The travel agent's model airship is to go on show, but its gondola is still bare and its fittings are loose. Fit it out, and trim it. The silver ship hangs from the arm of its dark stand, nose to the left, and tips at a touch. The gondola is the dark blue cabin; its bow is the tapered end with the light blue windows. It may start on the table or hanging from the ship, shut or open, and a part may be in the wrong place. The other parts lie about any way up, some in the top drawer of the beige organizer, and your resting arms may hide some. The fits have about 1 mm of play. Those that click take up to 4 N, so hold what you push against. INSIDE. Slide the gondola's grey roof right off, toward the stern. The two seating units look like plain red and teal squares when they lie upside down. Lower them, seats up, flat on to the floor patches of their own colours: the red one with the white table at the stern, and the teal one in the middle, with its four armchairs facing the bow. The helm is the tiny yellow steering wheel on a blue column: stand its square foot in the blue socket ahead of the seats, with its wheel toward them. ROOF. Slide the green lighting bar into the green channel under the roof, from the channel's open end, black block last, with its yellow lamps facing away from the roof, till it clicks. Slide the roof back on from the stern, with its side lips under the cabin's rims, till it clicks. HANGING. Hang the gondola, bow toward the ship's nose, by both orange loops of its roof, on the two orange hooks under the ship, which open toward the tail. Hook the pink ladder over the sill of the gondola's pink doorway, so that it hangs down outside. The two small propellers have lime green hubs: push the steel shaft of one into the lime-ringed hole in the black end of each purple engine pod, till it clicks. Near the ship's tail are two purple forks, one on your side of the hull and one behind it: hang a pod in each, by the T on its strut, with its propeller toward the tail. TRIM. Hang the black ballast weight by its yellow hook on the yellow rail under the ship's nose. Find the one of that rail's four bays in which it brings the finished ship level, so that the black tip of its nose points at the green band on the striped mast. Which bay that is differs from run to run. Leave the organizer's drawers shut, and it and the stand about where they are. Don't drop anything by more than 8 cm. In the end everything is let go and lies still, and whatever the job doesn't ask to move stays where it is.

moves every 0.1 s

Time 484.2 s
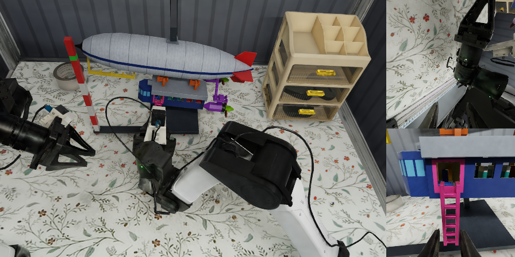C551 R483649379496503600599516504031 L454638337581559504557421520033

R500501501500500500519
R502501503
R503501504
R503501504
R502501503
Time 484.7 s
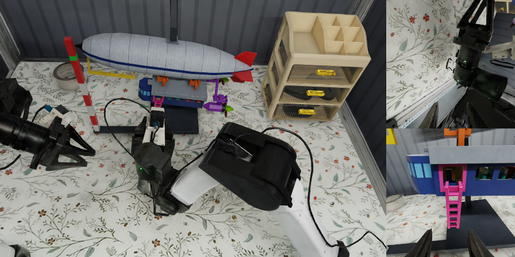C551 R482649378495503600599516504041 L454638337581559504557421520033

R501501502
R501501502
R501501502
R501501502
hold
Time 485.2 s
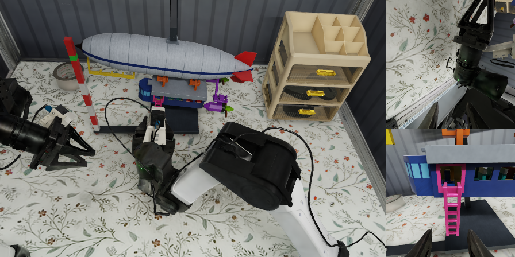C551 R483649379496503600599516504041 L454638337581559504557421520033

hold
hold
hold
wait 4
R500501494 L495506505504496506540
R500501489 L490511510508492512540
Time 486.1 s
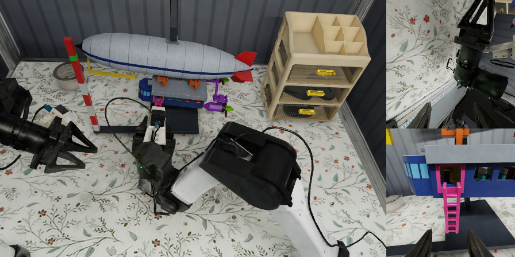C551 R483649379496503600599516504041 L454638337580560506558421520062

R500501483 L486516514511489517535
R502501479 L483519518512487520515
R501499470 L481521521512486522508
R502495465 L479523524513484522500
R504491474501501503500 L478521526514484523500
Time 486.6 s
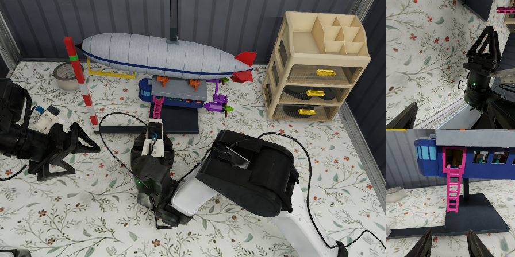C551 R482653370494505600599512505041 L450645339563574524572433518086

R504487484502502504500 L477520528515483523500
R506487494502502504500 L476518529515483523500
R506489497502502504500 L475517530516482523500
R505491498501502503500 L474515531517481523500
R505491497501502503500 L473513532518481523500
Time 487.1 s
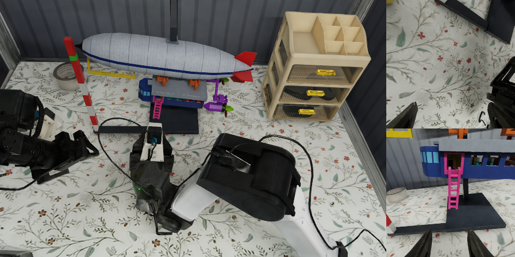C551 R482651368495504600599513504041 L445653344538582542584450521086

R504492498501501503500 L472511532519481523500
R503495499 L472509533520480522500
L472507533520480522500
L472505533521480522500
L471503533522480522500
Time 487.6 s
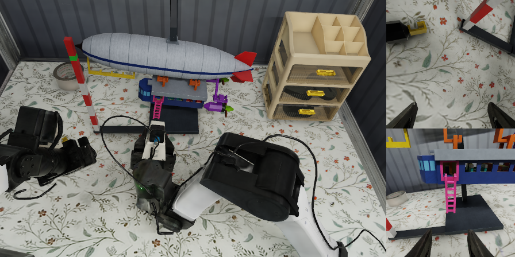C551 R483649368496503600599515503041 L439661350510581558591468528086

L471504532522480522500
L471503531522479522500
L471501531523479522500
L472498531524479522500
L472496530524479521500
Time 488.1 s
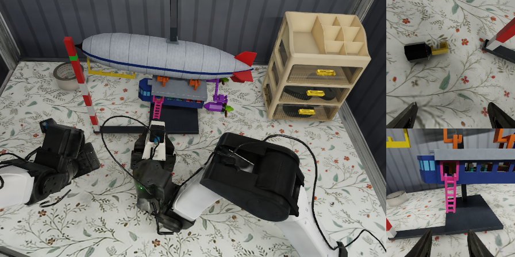C551 R484649368496503600599515503041 L433670356480570569592489538086

L474493528524480520500
L476490525524482517500
L479487522523484515500
L483484517519487510500
L486483515517489509500
